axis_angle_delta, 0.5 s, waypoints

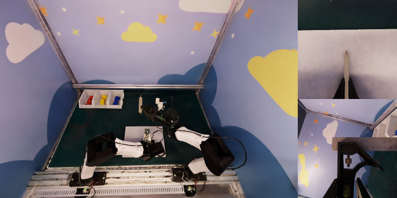R 311 -25 284, 51 86 11, 23 -1 -97, 28. L 219 -49 31, 76 -1 -64, -2 -100 -1, 7. Camera -156 -26 891, 67 -5 -74, -4 -100 3

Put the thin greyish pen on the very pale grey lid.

right position: 0.0 0.0 0.5; rotation: 0.22 -0.97 -0.03 1.1; gripper: 0.0
left position: 0.0 0.0 0.0; gripper: 0.0
